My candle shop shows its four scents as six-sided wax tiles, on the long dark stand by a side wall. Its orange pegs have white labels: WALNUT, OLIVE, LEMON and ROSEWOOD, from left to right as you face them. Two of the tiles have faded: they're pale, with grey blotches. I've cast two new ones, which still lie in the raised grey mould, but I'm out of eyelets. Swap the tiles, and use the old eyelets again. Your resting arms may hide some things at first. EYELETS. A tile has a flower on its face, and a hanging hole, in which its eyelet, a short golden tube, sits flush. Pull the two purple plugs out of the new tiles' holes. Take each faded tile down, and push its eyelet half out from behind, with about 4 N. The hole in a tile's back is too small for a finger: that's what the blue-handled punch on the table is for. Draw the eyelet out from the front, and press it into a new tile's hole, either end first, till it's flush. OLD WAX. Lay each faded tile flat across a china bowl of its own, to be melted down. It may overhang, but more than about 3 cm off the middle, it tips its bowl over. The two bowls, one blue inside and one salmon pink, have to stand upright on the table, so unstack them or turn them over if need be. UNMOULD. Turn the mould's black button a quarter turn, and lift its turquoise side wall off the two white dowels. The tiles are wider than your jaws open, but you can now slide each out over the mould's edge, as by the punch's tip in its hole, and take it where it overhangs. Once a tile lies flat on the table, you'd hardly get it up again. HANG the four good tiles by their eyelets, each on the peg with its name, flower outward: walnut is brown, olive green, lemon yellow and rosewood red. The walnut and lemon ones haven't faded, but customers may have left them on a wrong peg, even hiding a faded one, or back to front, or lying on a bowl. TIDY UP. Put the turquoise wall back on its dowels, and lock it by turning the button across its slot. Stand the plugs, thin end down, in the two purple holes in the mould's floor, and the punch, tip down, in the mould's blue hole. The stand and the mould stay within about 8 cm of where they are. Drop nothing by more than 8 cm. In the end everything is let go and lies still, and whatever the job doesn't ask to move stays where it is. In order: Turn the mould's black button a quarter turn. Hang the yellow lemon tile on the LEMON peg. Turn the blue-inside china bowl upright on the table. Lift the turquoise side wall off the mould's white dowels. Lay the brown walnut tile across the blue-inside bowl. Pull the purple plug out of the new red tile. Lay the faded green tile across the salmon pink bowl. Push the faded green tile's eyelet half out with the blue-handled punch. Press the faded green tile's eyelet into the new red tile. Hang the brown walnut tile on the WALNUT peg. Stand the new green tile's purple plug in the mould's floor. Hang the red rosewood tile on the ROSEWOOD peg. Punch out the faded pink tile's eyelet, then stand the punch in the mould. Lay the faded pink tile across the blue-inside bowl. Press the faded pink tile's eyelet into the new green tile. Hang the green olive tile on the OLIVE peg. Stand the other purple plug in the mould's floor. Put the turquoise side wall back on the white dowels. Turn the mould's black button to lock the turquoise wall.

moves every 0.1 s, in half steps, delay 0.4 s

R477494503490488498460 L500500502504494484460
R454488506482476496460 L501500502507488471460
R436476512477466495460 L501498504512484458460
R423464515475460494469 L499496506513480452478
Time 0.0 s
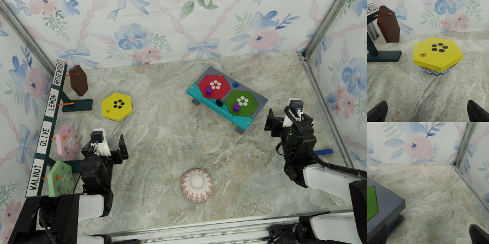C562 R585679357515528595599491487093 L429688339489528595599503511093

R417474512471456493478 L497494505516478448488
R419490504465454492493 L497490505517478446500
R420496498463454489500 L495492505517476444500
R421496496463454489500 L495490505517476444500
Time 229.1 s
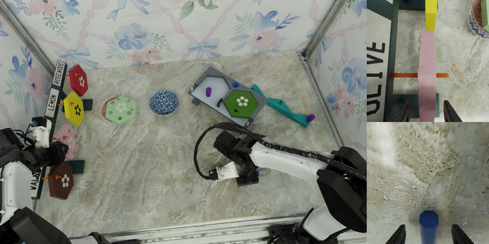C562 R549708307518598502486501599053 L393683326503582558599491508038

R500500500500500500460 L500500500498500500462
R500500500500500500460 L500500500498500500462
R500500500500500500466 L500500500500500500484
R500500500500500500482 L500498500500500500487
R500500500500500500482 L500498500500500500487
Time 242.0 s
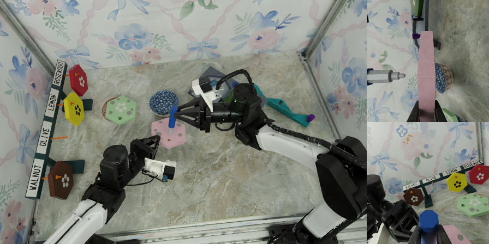C562 R490643336400501502502532595018 L477670329551536578481593470015

R500504498
R499508494
R498514491502500500490
R497520487
R499526487
R501532488
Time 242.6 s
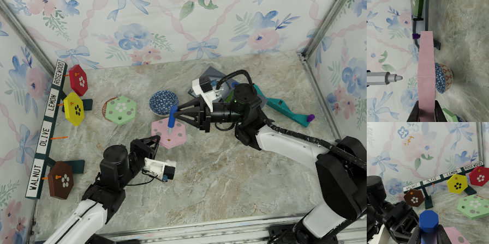C562 R490643335400500502502531595018 L477670329551536578481593470015

R501534488499500498490
R501532488
R502530492
R501526494
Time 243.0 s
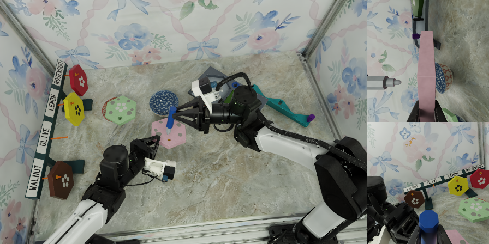C562 R489642334400498502501529596018 L477670329551536578481593470015

R503524497
R503524497
R503524497
R503522497
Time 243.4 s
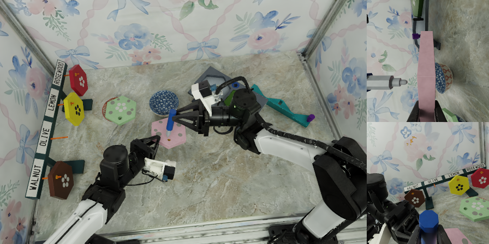C562 R489644333400498501501529596018 L477670329551536578481593470015

R500514498
R500506500
hold
hold
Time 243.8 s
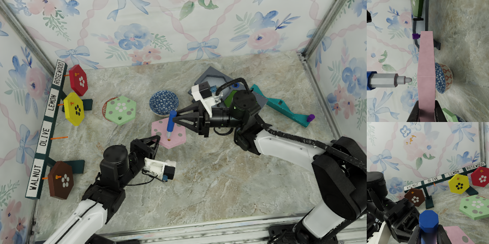C562 R489645333400498502501530596018 L477670329551536578481593470015

hold
R499504498
R499510498
R497516495
R497520495
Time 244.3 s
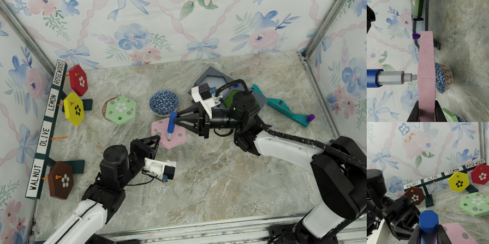C562 R489647333400499502501530595018 L477670329551536578481593470015

R497518493
R496516493
R496522491499498498490 L503482503505500497490
R494532488495496495490 L504464507512502494490
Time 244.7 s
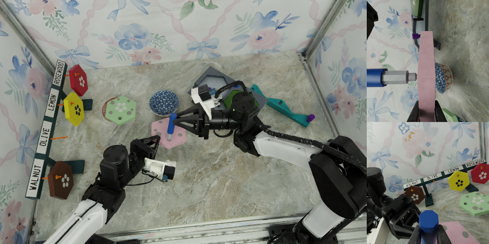C562 R489648332400500502501530595018 L477670329551536578481593470015

R495542487490496491490 L506446512516502491490
R494554482486494489490 L509428516523502489490
R495548485486494489490 L511428515523502489490
R497540487488494491490 L511428515523502489490
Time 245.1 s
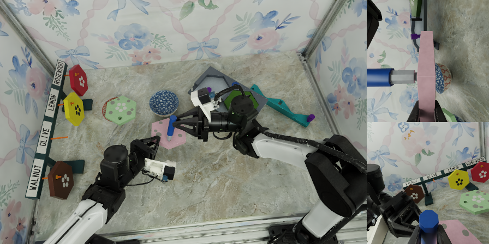C562 R489650332400499502502530595018 L477671328551537578480593469015

R497540487488494491490 L509428516523502489490
R496540489486496491490 L509428516523500489490
R496540489486496491490 L509428516523502489490
R496540489486496491490 L509428514523502489490
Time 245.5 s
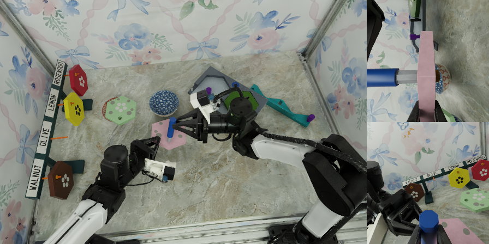C562 R489652331400500502502530595018 L477671328551537578480593468015

R497522493491498494490 L506452512516500491490
R500506500497500497490 L504470507509502496490
R500498502498500500490 L503478505507500496490
R501488504502502500490 L501490502504500499490
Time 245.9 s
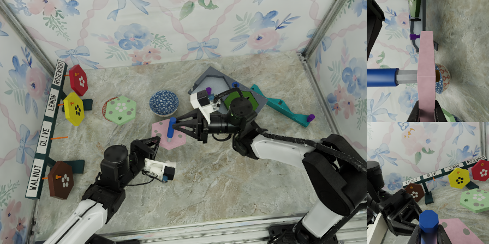C562 R489652331400500502502530595019 L477672328551537578480593468015

R503480507503502503490 L500500498500500500490
R503472507505504505490 L499508498498500501490
R503468507507504506490 L497514497
R504464509509504506490 L497520495495500503490
R504460509509504506490 L497524493493500503490
R504456509510504509490 L496528491493500504490
R506450512510504509490 L494534490493500504490
R507446514511504507490 L494540488493500504490
R507446514509504506490 L494540488493500504490
R507446512510504509490 L494538488493500504490
R507444512510504509490 L494538488493500504490
R508444510512504509490 L494538488493500503490
R508444510512504509490 L494538488493500503490
R508444510512504509490 L494538488493500504490
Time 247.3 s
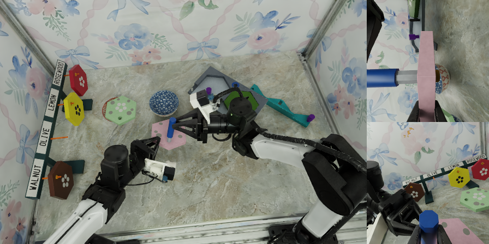C562 R489652331400500502502531595019 L477672328551538577480593468015

R508444510512504509490 L494536488493500504490
R506446508514502509490 L494538488490500506490
R503452505512502509490 L494540488488500506490
R501464502510500509490 L494538488487500505490
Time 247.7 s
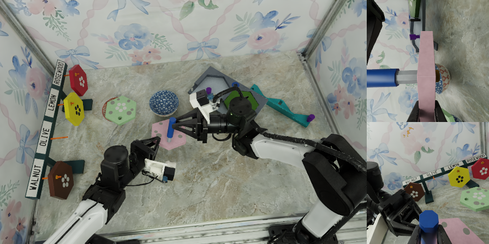C562 R488652331400501502502531595019 L477672328551537578481593469015

R502484500507500506490 L496524491490500506490
L497512495495500503490
R500508500 L497504497
R500512500
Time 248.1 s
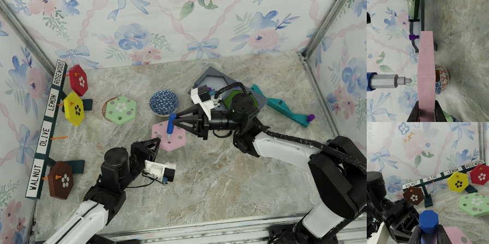C562 R489647332400498502502528596019 L476674328551537578480593469015

R500512500
R500514500
R500514500 L498496501
R500514500 L500496502
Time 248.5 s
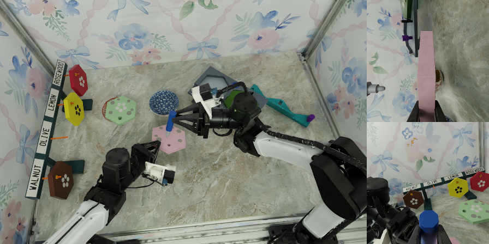C562 R489644332400495502501525597019 L476677327551540576479591465015

R500514500 L500496502
R500514500 L500496500
R500514500 L500496500
R500512502 L502496500
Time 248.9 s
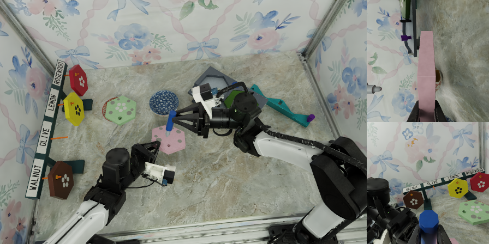C562 R489644332400495502501524597019 L476677327550541576479591465015

R500510502
R500506502
R500504500
hold
hold
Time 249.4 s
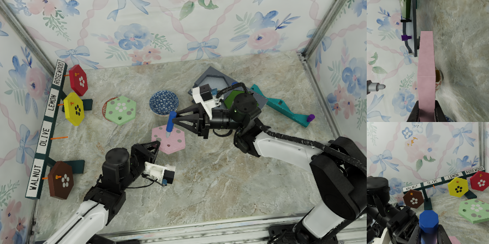C562 R489645332400496502501525597019 L476677327551541576479591465015

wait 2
R519502523499508496490
R538506548500514492490
R554506566501518488490
R544500551502514490490
R541490546505512489490
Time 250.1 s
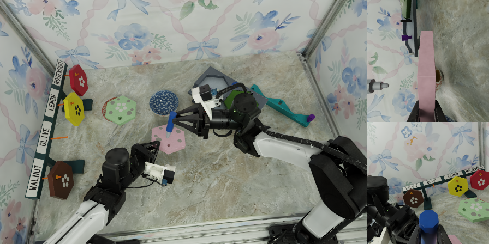C562 R489645332400496503502526597019 L476677327551540576479591465015

R542478549509512490490
R548470558511514490490
R543466547512512493490
R543468545512512493490
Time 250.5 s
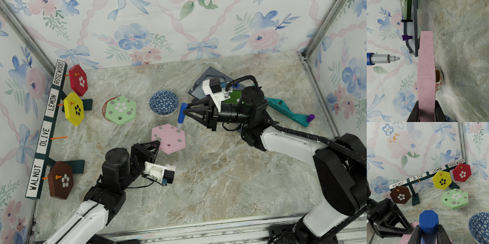C562 R498650343401503513514529595019 L476676327551540576479592466015

R543470547511512490490
R550466557511514488490
R540464548512512491490
R544472551511514490490
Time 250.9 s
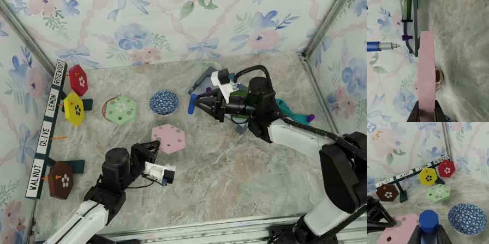C562 R505652352403509522524528593019 L476676327551540576479592466015

R544482551509514488490
R549484563507516487490
R541484555507514489490
R544494557505516487490
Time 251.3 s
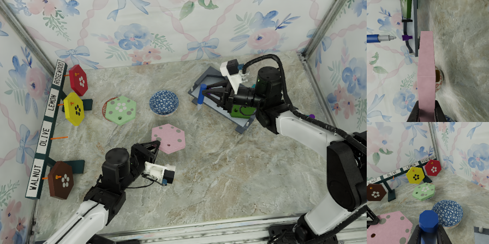C562 R513651361405513530532525591019 L476676327551540576479592466015

R544500559503516486490
R550498569506518485490
R542494557505514487490
R545494556505514487490 L499496496495506497490
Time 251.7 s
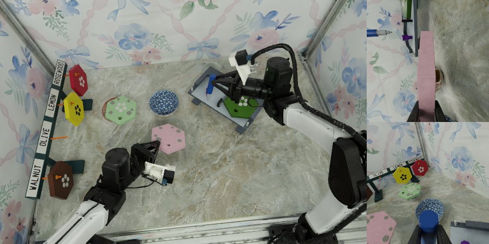C562 R521649369409517538541521589019 L476676327551540576479592466015

R546494558503514486490 L500492492490512491490
R550494569506518485490 L503490488487518487490
R545494556505516487490 L506488491488518489490
R539506546503512488490 L513482489487522485490
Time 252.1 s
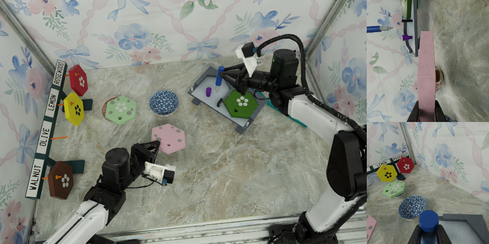C562 R529651378414522546550518585019 L476676327551540576479592466015

R532510538502510490490 L515476489487524485490
R530512538504508491490 L513476489487524485490
R529508533504508493490 L513480489487522485490
R521506523506504493490 L513488489480512479490
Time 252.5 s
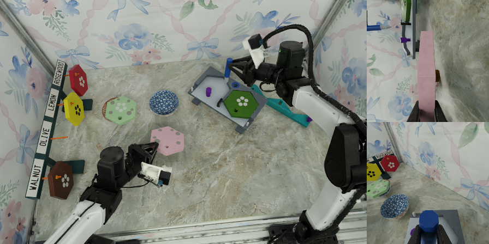C562 R536652387420527553558515580019 L475677325556542572481591462015

R511500515507502496490 L512494491473504475490
R506498510509500498490 L510496494469496474490
R504500507509498498490 L507496497469492474490
R504506507506498499490 L504496499469490474490
